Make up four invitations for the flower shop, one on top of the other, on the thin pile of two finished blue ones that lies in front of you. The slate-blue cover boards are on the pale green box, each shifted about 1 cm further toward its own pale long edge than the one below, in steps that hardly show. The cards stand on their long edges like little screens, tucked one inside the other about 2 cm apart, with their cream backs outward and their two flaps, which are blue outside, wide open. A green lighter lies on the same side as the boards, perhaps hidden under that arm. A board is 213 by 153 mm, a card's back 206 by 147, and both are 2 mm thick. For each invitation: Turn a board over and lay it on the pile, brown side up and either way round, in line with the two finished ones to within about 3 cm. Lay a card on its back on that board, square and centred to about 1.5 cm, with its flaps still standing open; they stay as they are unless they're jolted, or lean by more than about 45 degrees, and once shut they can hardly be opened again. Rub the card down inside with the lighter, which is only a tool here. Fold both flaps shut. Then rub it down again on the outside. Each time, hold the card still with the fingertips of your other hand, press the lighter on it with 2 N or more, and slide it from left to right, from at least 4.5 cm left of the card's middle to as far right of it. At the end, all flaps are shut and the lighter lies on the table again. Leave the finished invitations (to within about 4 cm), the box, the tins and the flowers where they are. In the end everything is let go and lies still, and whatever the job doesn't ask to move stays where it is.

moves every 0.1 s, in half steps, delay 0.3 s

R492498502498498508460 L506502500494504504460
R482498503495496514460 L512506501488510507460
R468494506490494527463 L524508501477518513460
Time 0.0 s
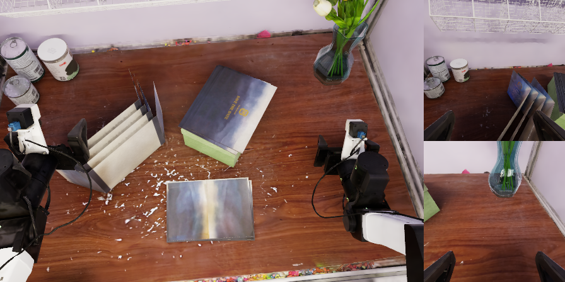C564 R571695346500538593600499501093 L416654334505525597600495496094

R455484511490492539483 L536502502473526516464
R445474515489490547491 L544500503469532520473
R441476515487490553500 L550510497463536522490
R439482510483490555500 L548518495459536522500
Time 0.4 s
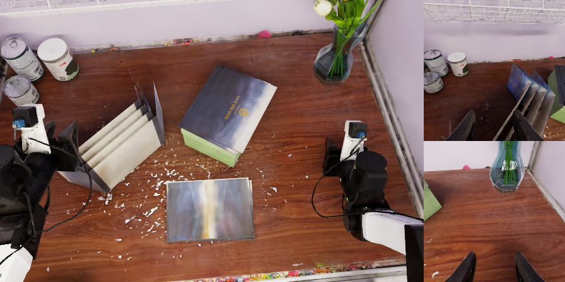C564 R570697346497542591600506501042 L417657334507534594600497493038

R437486508481488555500 L549522491459536522500
R435484508481488555500 L549524487459536522500
R435482508483488557500 L549524485459536522500
R435482508483488557500 L547522485457536521500
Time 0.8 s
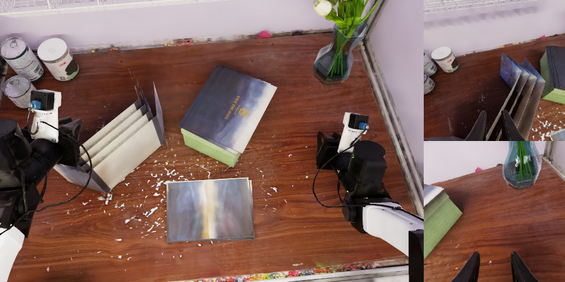C564 R563695348484545588596529503037 L423657336517550585598504478019

R435484508481488557500 L543522485457536521500
R433488508481488555500 L541522482457536523500
R433488510481486555500 L539524480457534523500
R435486510481486555500 L537524478457534523500
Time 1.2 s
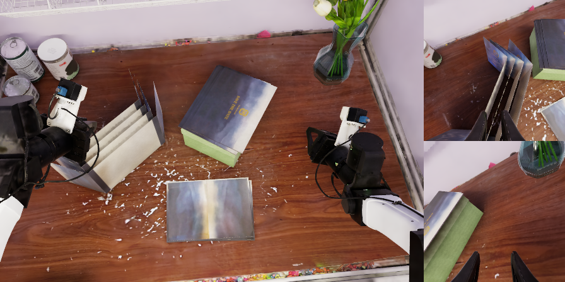C564 R555693349469545583585552504037 L430659336524568569592507461019

R435480512483488555500 L533524478457534523500
R435474512485488555500 L531528476457532523500
R433468512487488555500 L531532476457532523500
R439468514489488553500 L522544473467524518500
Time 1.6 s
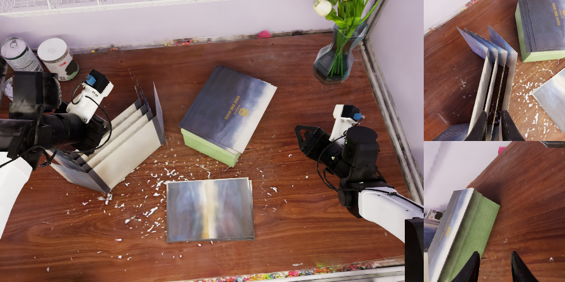C564 R547693349454544577569572499037 L437662336526583550583506445019

R445466515491488550500 L509546477477516513500
R453466515494490542500 L499544478485508509500
R457466513496490538500 L499530484492506506500
R459466512498492532500 L501520490494504504500
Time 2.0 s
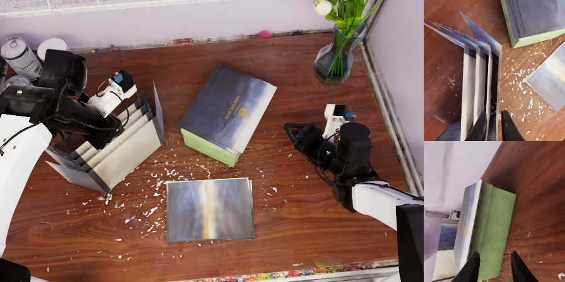C564 R539692350441539571549587493037 L442666336524592531574503433019

R463470512498492530500 L502508496
R467472510500492526500 L504504498
R473474512501494522500 L504504498
R473474510503494520500 L504504496
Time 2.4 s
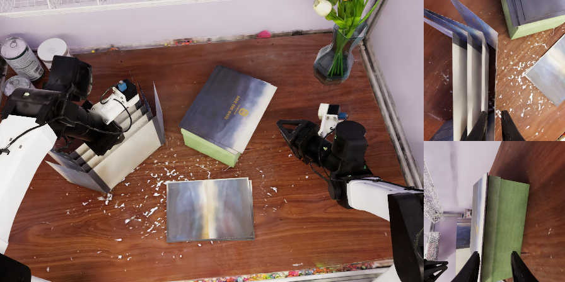C564 R534691351434532568534593489037 L441670334522594527573502432019

R471474510503492520500 L502504498
R475476511503492516500 L502504498
R481478509503494512500 L500504498
R486478507506496508500 L500504498
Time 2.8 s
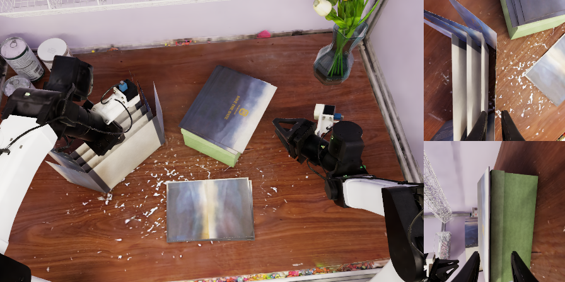C564 R531690352430527566524596486037 L441670334522594527573502431019

R488480507506496504500
R488484505506496502500
R490486505506496502500
R492488506506496502500
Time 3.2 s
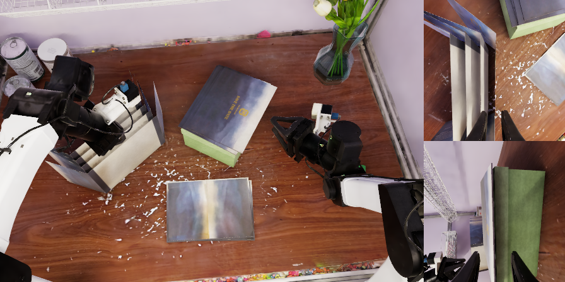C564 R530689352428524566520597485037 L442671334522594526572502431019

R496494504
hold
hold
hold
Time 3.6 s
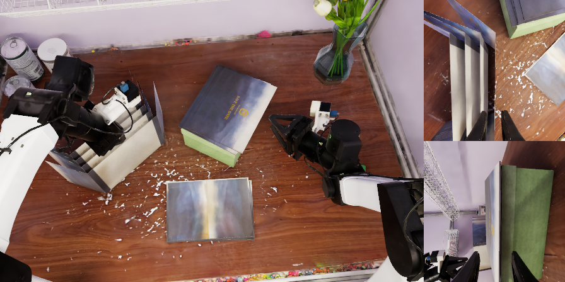C564 R528687353427522565519597488037 L442671333522594526572502431019

hold
hold
R494502504502500504500 L500516500
R488502507504500508500 L500532502500502500500
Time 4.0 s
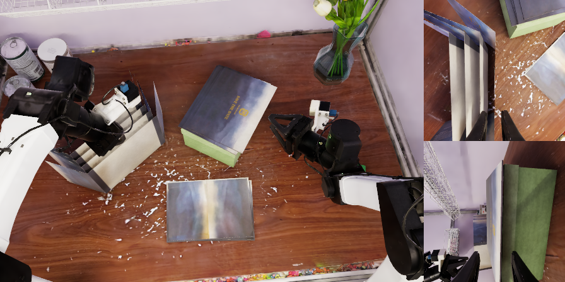C564 R528687353427521565518598489037 L442671333522594526572502431019

R488502507504500508500 L500532502
R483498509505502510500 L500528506
R481492513509502513500 L501522512506500498500
R481492515509502515500 L501524512506500498500
R487492513507504512500 L501516512508500498500
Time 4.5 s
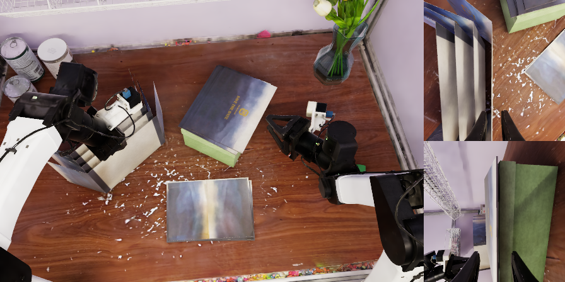C564 R527689353426519564516598489037 L441676332522595523572500430019

R493488512507504510500 L501512512508500498500
R495484510508504508500 L501510512508500498500
R497488510508506506500 L499510510506500498500
R495494510506506506500 L499512510506500498500
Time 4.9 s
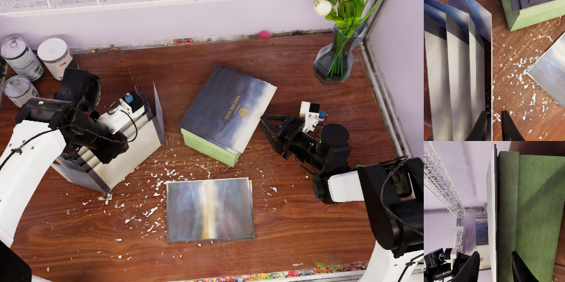C564 R523690354424513563510599491037 L441680332522595523572500430019

R497498510504506506500 L500512508
R500498508504506504500 L500506508
R504496508502506502500 L500500508
R506496506502506500500 L499496510
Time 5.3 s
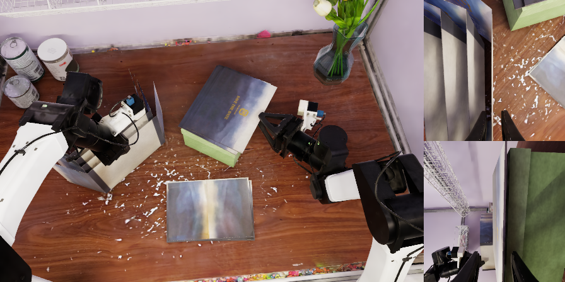C564 R522688355423509563506600494037 L441683332522595523572501430019

R506498506500506500500 L500496508
R506500506 L500496506
R506500504 L500496506
L500498504
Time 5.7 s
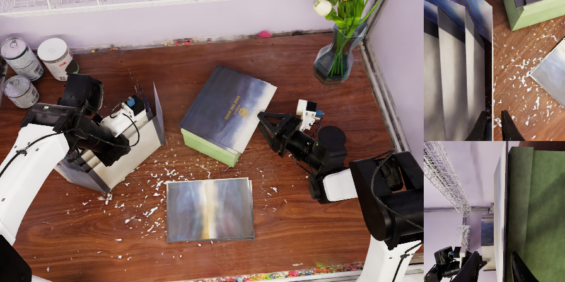C564 R521688355423507563505600495037 L442683333522595524572501430019

hold
hold
L500496500
L500494500
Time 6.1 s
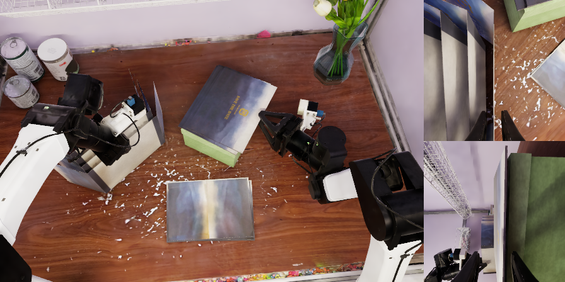C564 R522688356425507565505600495037 L442683333522594525572502430019

L500496500
L500496500
L500496500
L502496500
L502496500
L502496500
L500496500
L500496500
L500496500
L502496500
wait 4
R498498500500500500462 L500498500500500500481
R498498500500500500462 L500498500500500500481
R498498500502500500485 L500498500500500500494
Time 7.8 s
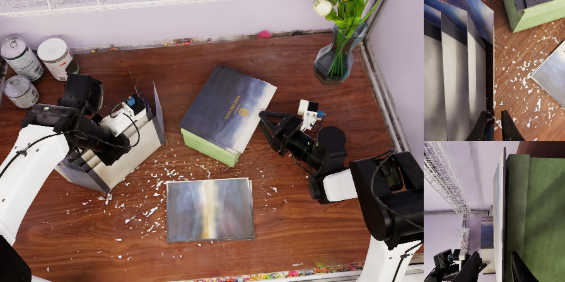C564 R522688356425507566505600495037 L442683333522594525571502430019

hold
hold
hold
hold
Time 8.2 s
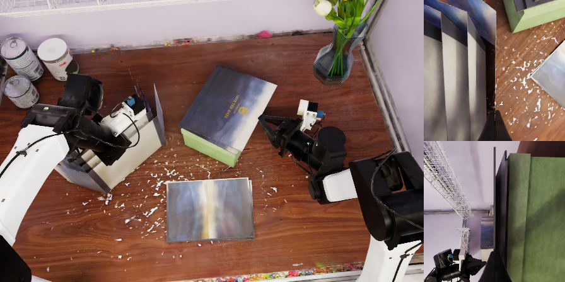C564 R522688356425507565505600495001 L442683333522594526571502430002

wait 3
R506484494 L504482496
R511470489 L506468492
R517442479 L521444479
R524420475 L536430462
R519430479 L545446453
R517458487 L537470452496496502500
